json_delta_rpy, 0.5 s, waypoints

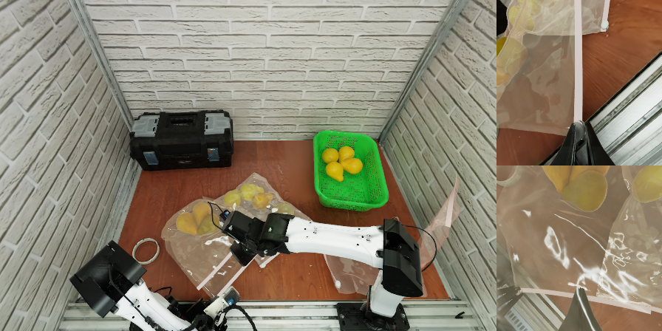R 166 87 127, 24 33 -91, 72 -69 -6, 0. L 35 158 52, 69 -20 -70, -60 -69 -40, 12. Camera -127 67 883, 63 -1 -78, -1 -100 0

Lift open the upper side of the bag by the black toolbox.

{"right": {"position": {"x": -5.0, "y": -7.1, "z": -3.9}, "rotation": {"roll": -1.5, "pitch": 1.6, "yaw": -0.1}}, "left": {"position": {"x": 0.8, "y": 3.1, "z": -0.1}, "rotation": {"roll": -0.1, "pitch": 0.5, "yaw": 1.0}, "grip": 0.00}}
